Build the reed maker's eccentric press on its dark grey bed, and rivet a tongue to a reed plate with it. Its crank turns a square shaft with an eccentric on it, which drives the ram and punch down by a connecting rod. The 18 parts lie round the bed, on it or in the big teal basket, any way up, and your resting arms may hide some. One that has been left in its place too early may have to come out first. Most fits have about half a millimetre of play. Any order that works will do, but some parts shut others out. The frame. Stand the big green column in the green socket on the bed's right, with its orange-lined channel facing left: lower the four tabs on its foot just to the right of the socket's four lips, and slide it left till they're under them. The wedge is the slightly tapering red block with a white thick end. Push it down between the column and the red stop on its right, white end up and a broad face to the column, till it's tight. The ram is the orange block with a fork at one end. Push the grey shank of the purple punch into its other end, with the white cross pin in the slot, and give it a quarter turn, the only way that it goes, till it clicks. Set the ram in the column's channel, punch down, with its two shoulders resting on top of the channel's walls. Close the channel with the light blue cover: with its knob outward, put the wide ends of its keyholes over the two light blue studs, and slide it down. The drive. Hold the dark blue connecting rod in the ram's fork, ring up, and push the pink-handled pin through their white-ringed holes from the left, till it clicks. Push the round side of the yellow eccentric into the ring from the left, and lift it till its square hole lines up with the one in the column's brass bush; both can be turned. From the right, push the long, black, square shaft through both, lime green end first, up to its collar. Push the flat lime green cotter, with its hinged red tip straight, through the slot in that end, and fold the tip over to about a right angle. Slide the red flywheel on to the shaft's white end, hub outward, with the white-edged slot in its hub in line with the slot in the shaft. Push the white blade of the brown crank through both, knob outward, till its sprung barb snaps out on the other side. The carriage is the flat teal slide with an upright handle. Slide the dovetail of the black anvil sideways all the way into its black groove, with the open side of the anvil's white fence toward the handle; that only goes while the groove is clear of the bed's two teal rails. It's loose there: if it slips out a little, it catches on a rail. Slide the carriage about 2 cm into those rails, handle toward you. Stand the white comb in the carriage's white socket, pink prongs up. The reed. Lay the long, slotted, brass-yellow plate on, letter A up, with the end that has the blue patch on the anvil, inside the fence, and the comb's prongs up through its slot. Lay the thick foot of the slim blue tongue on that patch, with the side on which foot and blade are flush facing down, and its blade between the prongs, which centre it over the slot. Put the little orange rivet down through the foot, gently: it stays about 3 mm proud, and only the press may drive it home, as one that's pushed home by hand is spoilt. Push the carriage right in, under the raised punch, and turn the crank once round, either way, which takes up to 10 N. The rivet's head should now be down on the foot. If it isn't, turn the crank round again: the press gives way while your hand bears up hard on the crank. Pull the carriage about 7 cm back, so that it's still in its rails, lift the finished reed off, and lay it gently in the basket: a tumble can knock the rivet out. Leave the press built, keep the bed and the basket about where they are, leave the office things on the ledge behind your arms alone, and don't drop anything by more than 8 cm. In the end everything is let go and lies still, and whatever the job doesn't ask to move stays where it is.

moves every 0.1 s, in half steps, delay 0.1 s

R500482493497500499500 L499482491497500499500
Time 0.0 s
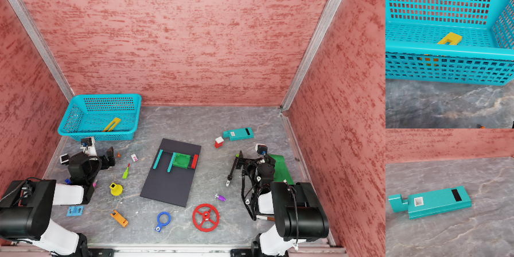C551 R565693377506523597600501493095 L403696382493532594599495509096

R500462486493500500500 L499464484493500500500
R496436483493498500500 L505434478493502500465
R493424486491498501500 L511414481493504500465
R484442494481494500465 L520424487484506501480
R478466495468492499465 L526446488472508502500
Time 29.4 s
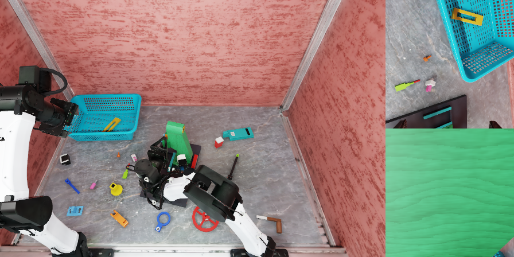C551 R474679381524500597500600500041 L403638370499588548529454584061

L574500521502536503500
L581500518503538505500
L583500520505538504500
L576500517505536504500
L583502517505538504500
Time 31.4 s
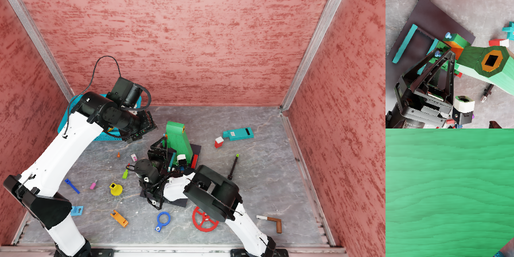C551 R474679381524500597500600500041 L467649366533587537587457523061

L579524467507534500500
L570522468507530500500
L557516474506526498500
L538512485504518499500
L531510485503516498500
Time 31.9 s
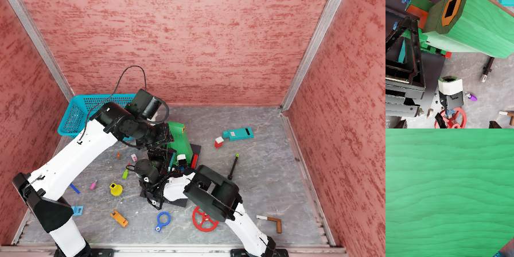C551 R474679381524500597500600500041 L479653360538587533590458507061

L529512483503514498500
L530514480502514499500
L530510480502514499500
L525504483503512498500
L523506485503512498500
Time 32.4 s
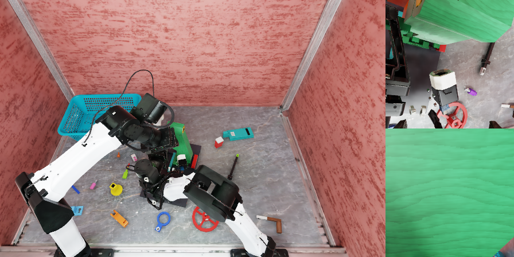C551 R474679381524500597500600500041 L482654358540586531591458501061

L522508483502510499500
L522508483502512499500
L517504486502510499500
L513504491502506499500
L510504493
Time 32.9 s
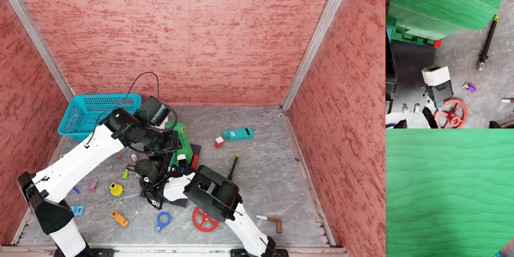C551 R474679381524500597500600500041 L484655356541586530591458497061

L510504493
L508504494
L508504494
L507504496
L505500497
hold
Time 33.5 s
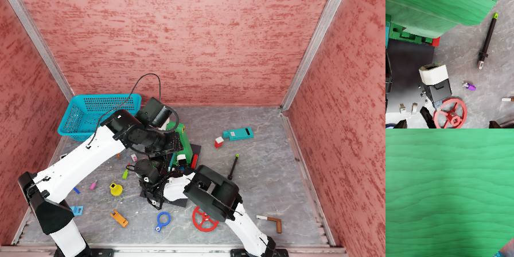C551 R474679381524500597500600500041 L486656355541586529591458496061

L499496498
hold
hold
L499496498
L499496498
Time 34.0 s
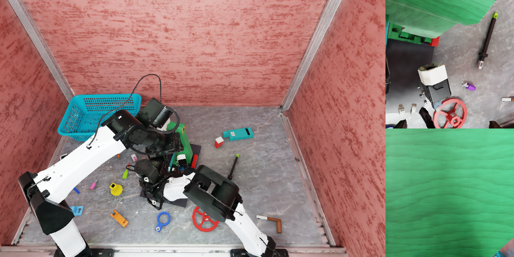C551 R473679381524500597500600500041 L486656355541586529591458496061

L499496498
L499496498
L499496498
R500506500 L499496498
R502510499 L499496498
R502514499501498502490 L499496498
R502520499
R503526498
R506532498
R506536498
R508538497499498496490
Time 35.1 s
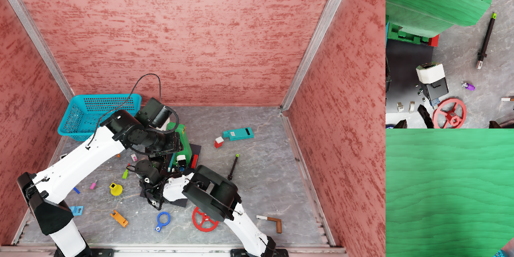C551 R473680381524499597497600502041 L486656355542586529590458496061

R508534497
R509532496498498494490
R509528496497498492490
R507526496497498492490
R507526496497498492490
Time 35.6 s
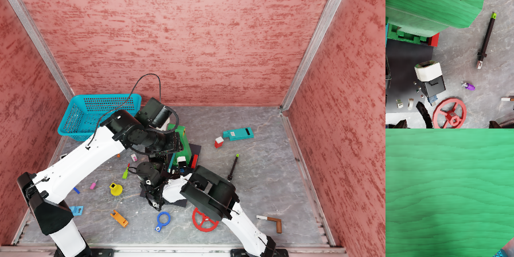C551 R473682381523498597496600503041 L486656355542586529590458496061

R507526496496498493490
R508526497496500493490
R508526497494500492490
R508522497496500493490
R503518498
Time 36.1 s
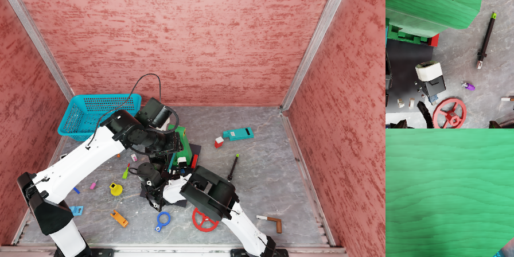C551 R474684381523499597498600501041 L486656355542586529590458496061

R502512499
R500506500
hold
hold
hold
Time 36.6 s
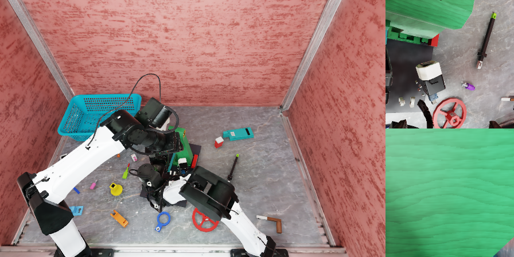C551 R474685381522500597500600500041 L486656355542586529590458496061

hold
R502500503498500501490
R501502502
R501504502
R500502500
R502502499
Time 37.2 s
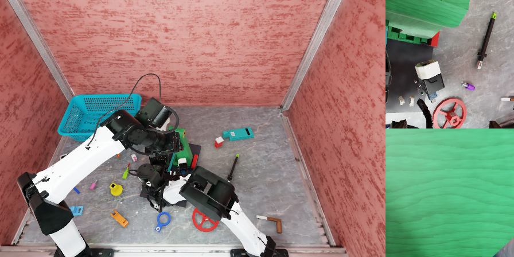C551 R474686381521501598500600499041 L486656355542586529590458496061

R502504499
R502506499
R503506501
R503508501
R502512499
R502514499
R502516499
R504514499
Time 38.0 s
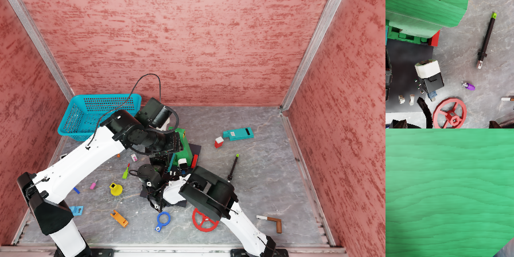C551 R474688381521501598500600499041 L486656355542586529591458496061

R503508498
R503506498
R503508498
R504510499
R504508499
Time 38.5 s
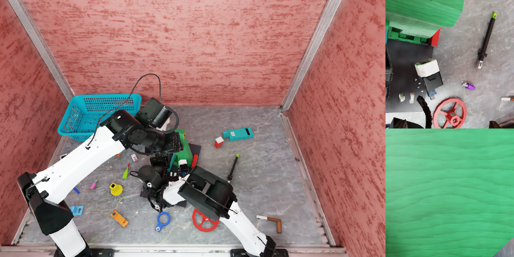C551 R474689381521501598500600499041 L486656355542586529591458496061

R504506499
R503506498
R502506499
R502506499
R503506501
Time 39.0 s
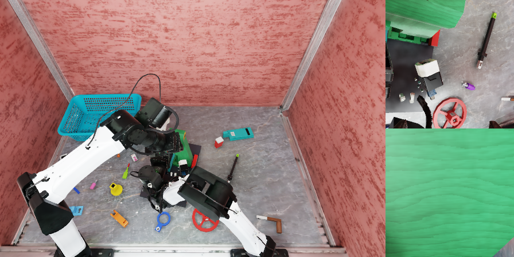C551 R474689381521500598499600500041 L486656355542586529591458496061

R503508501
R502508499
R500508500
R500508500
R500508500
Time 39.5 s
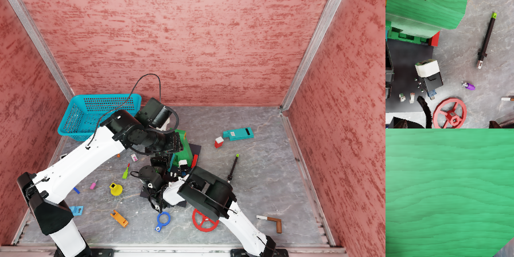C551 R474689381522500598499600500041 L486656355542586529591458496061

R500508500
R500508500
R494506499
R488506496
R486506497499498498490
R488506501
R488504496498496501490
R486502493497494502490
R486500490497494502490
R487500487497494502490
R491500494498496504490
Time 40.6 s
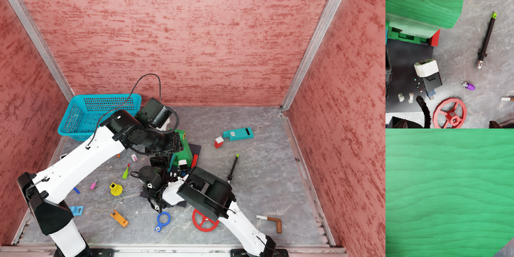C551 R474689381522500598500600500041 L486656355542586529591458496061

R493500500499500503490
R492500506499502503490
R491500511500504500490
R487502513502506499490
R488504515
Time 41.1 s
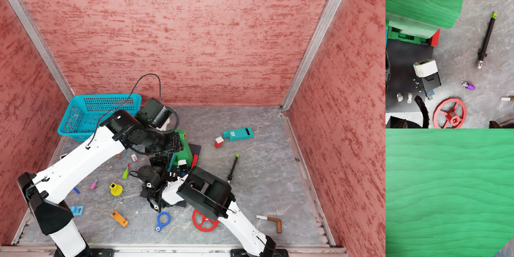C551 R474689381524500597501600500041 L486656355542586529591458496061

R482502509
R476502504499494503490
R477500498499490506490
R478498493498488508490
R480498499500488507490
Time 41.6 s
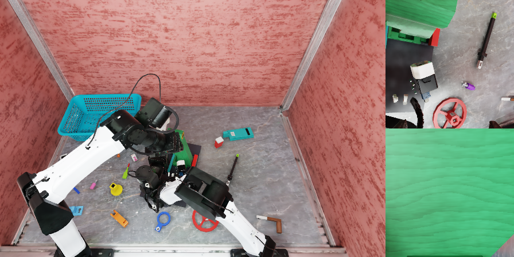C551 R473690381526499596503600500041 L486656355542586529591458496061

R479500502499490506490
R479500502499490506490
R478500500499490506490
R479500502499490506490
R479500502499490506490
R479500502499490506490
R479500502499490506490
R479500502499490506490
R479500502499490506490
R479500502499490506490
R479500502499490506490
R479500502499490506490
R479500502499490506490
R479500502499490506490
R486500500499492506490
R493500500499494506490
R498500501499494506490
R504502499499496506490
R509502499502498506490
R511502498
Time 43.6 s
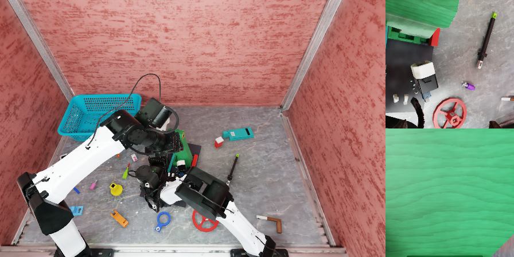C551 R474689381526499596501600500041 L486656355542586529591458496061

R509504499
R504504499
R503504498
R504504499
R504504499
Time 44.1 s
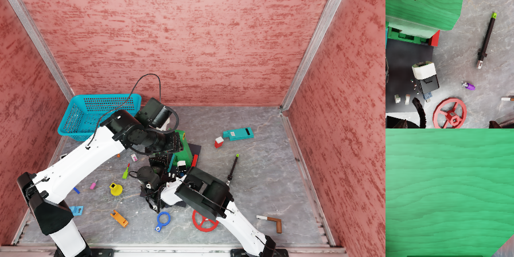C551 R474689381525499597500600501041 L486656355542586529591458496061

R504504499
R503504498
R504504499
R504504499
R503504498
R504504499
R504504499
R504504499
R499504498
R492504496497496502490
R491504497
R489504498
R492504496497496502490
R489502491495492503490
R488502486495490503490
R489500483495488503490
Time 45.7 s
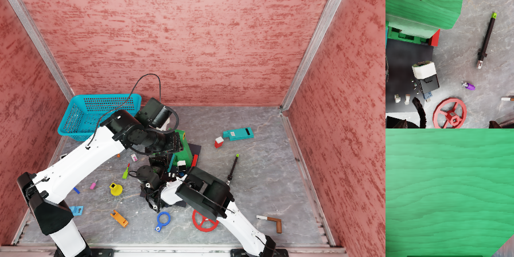C551 R474689381525500597500600500041 L486656355542586529591458496061

R492500491498494504490
R494500499499500503490
R493502504501504502490
R492502513503506501490
R488504518502508499490
